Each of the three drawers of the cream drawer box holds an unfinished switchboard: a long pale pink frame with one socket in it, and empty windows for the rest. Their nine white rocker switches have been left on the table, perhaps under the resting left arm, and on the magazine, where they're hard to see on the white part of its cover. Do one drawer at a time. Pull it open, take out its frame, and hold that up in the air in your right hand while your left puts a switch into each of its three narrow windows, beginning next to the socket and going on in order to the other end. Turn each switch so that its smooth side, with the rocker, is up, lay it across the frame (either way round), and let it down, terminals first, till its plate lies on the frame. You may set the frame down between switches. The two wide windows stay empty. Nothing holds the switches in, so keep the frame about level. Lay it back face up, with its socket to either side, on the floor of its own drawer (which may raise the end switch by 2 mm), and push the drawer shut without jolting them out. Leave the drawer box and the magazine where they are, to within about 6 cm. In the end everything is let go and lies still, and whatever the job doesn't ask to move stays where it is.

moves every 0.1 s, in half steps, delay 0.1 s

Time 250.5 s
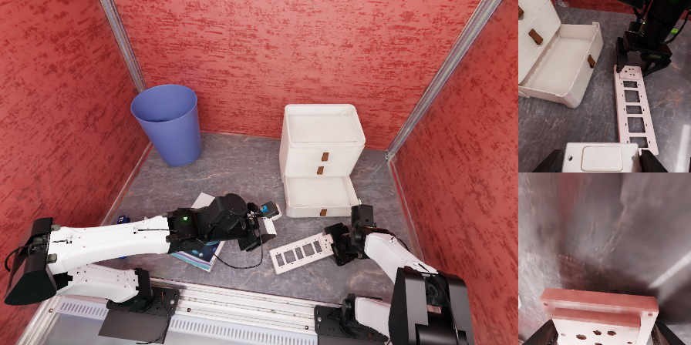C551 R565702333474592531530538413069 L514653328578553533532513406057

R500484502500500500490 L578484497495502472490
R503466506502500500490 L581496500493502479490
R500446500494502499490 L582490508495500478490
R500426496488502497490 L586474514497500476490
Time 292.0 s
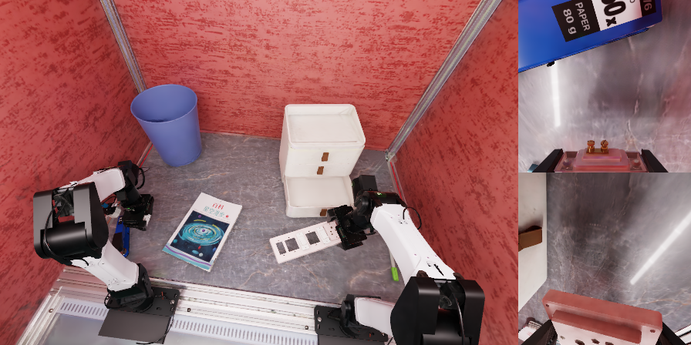C551 R565680334480597515530521407070 L404698351503600496484504599057

L540482529506478503490
L546486531504500503490
L540496527504506502490
L531508522502508502490
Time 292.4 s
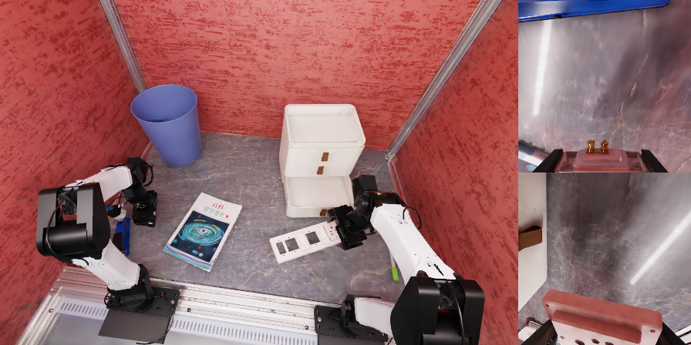C551 R565680334480597515530521407070 L411697355502600498480502598057

L520516516
L514520512502502502490
L507512509
L504514503
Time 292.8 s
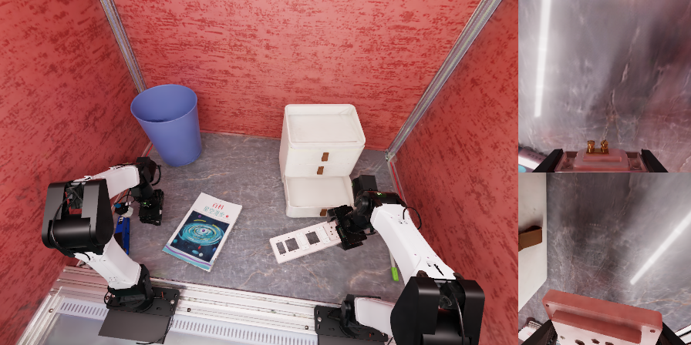C551 R565680334480597515530521407070 L413700357502600498483502598057

L504516502
L506520497
L506520497
L504518498
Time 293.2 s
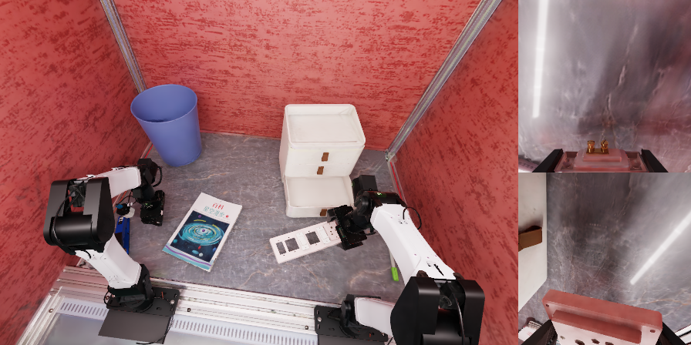C551 R565680334480597515530521407070 L413703357502600498483502598057

L504518500
L504514500
L502508498
L504504498
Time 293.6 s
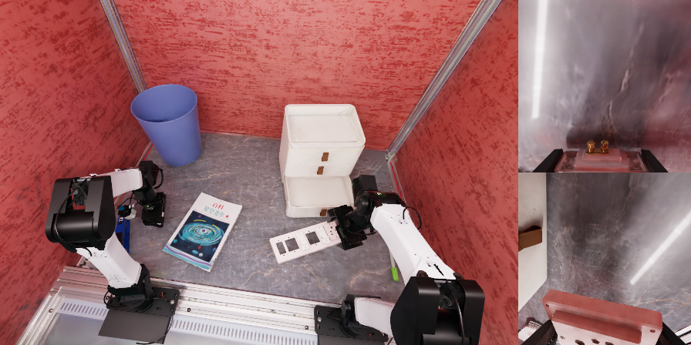C551 R565680334480597515530521407070 L414705358502600499482502598057

L504502498
L503502496
L503502496
L502502496
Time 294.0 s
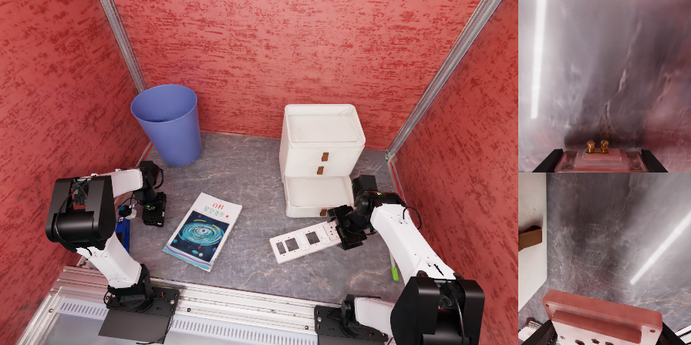C551 R565680334480597515530521407070 L414705358502600499482501598057

L500500496
hold
hold
L498498498500502502518
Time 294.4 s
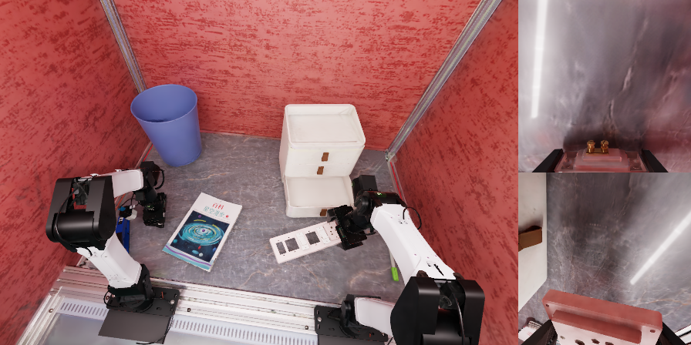C551 R565680334480597515530521407070 L414705357502600499482502598057

L498498498500502502518
L498498498500502502516
hold
hold
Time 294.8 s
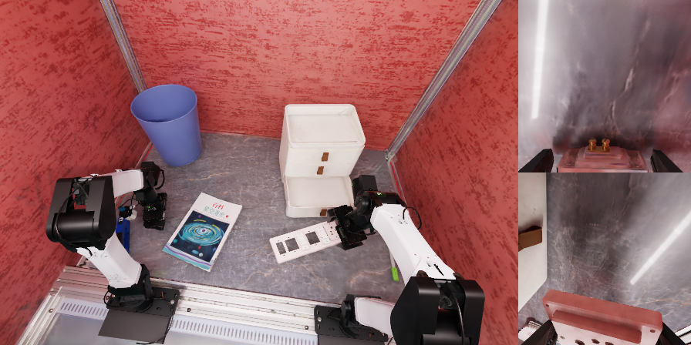C551 R565680334480597515530521407070 L414705357502600498482502598073

hold
L501488506
L499476510504500502500
L499468508
L499460510
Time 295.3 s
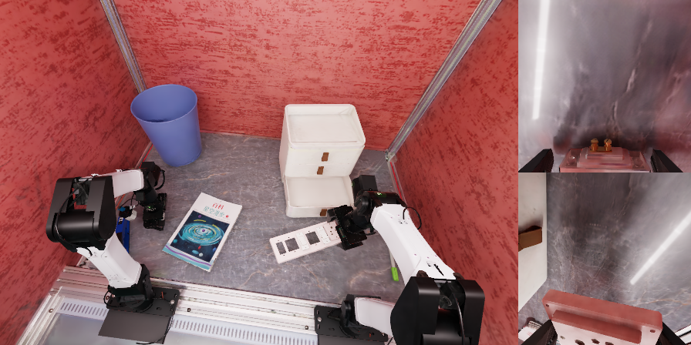C551 R565680334480597515530521407070 L414705357501600498482502598073

L499456508504500500500
L499456506
L500458502
L500458500500500500500
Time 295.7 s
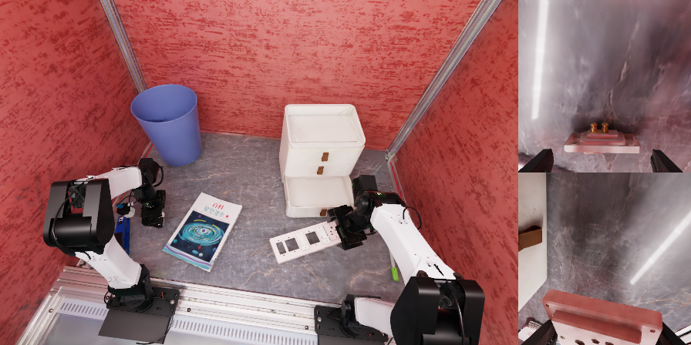C551 R565680334480597515530521407070 L414700357501600499482501598073

L500468500500522500506
L500476502500542500506
L500484504500580500500
L499484506502610498500
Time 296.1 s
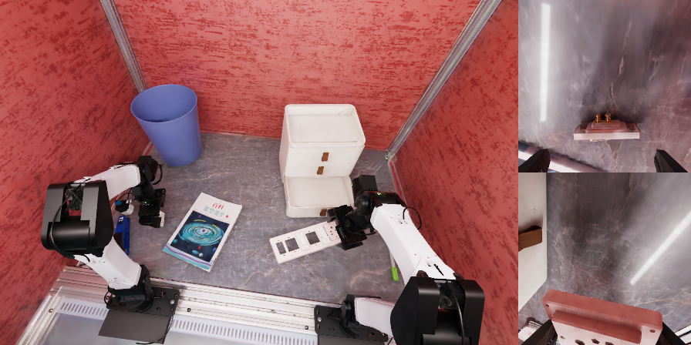C551 R565680334480597515530521407070 L414698356501600497498503600079

L499484510504632498500
L499486510504644498500
L499486512504648498500
L499486512506652497500
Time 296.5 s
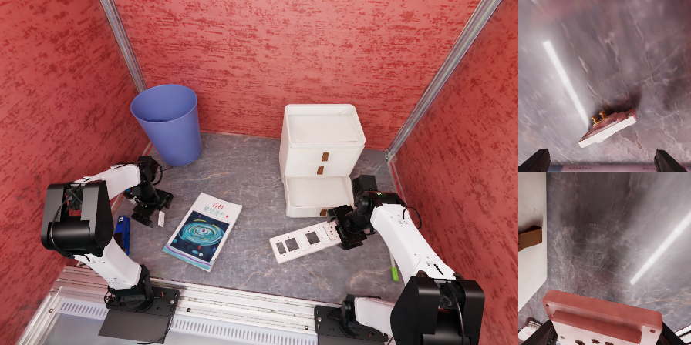C551 R565680334480597515530521407070 L414698356501600496558503581079

L500486514506652497500
L498486514506654497500
L498486514506654497500
L498486514506654497500
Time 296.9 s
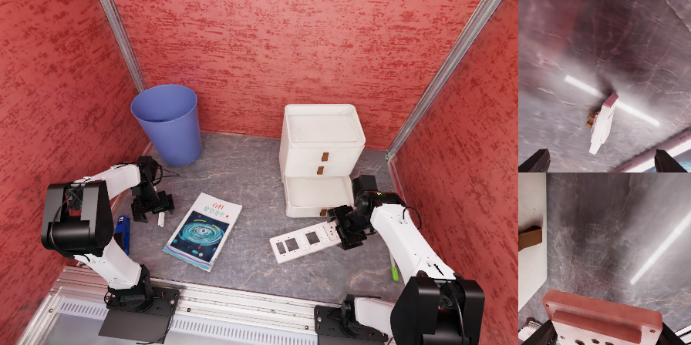C551 R565680334480597515530521407070 L414698355500600496597501522079

L500486516506654497500
L500486516506654497500
L500486516507654495500
L502486518507654495500
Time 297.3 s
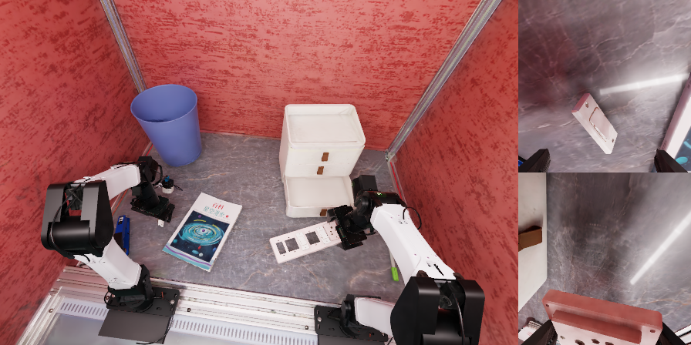C551 R565680334480597515530521407070 L414698355499600495588498452079

L502486518507654495500
L502486518507654495500
L502486518507612495500
L502486518507570495500
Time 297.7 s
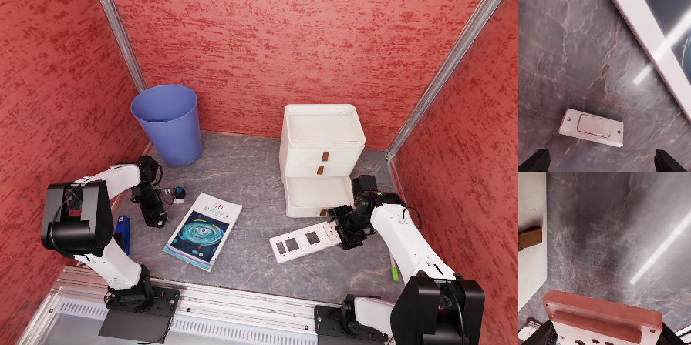C551 R565680334480597515530521407070 L414698355498600496536496407079

L504486518507536495500
L504486518507518495500
L504486518507510495500
L504486518507506495500
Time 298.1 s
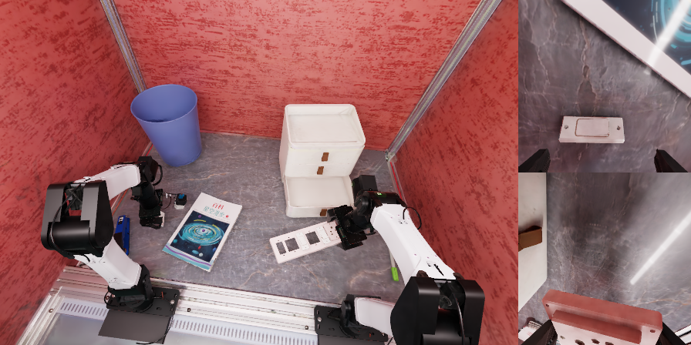C551 R565680334480597515530521407070 L414697355498600496522496402079

L504488516507502495500
L505490511505500495500
L505494507
L505498505
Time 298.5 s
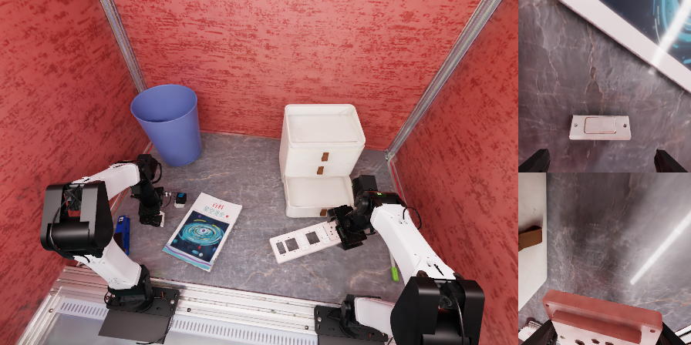C551 R565680334480597515530521407070 L414696357499600499519499402079

hold
hold
hold
hold
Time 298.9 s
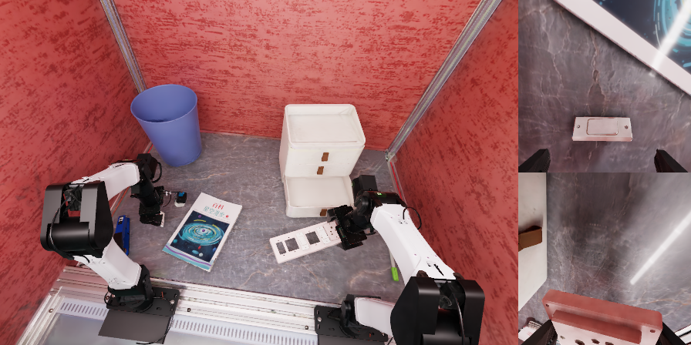C551 R565680334480597515530521407070 L415696357500600499519499402079

hold
L498510500
L500522500500500504500
L500528500
L499536494
L499536490495500505500
L499536490493502505500
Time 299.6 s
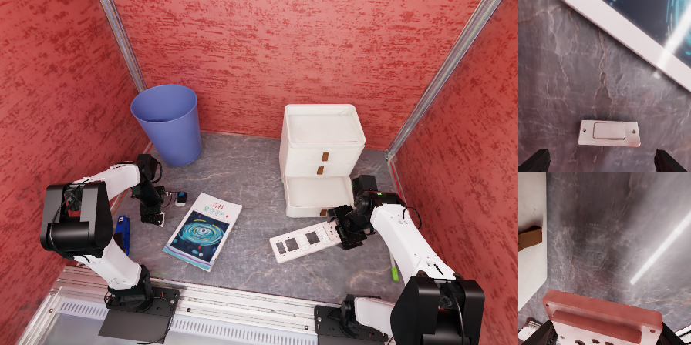C551 R565680334480597515530521407070 L414698358500600502520502402079

L499538488493502505500
L498538486491502505500
L498538484491502507500
L498538486491502507500
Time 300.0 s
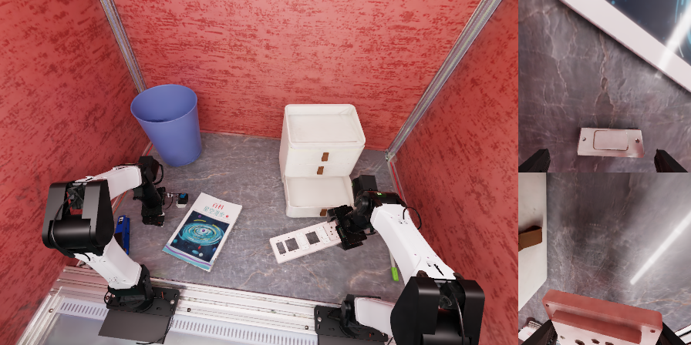C551 R565680334480597515530521407070 L415700359500600502519502402079

L498532486493500505500
L496526484493500505500
L496522484493500505500
L496522484493500505500
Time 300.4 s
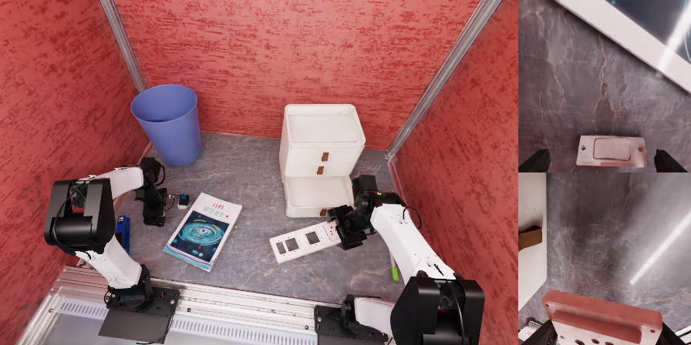C551 R565680334480597515530521407070 L415701359499600502518502402079

L496522484491500505500
L496520482491500505500
L498518484492500503500
L499510488
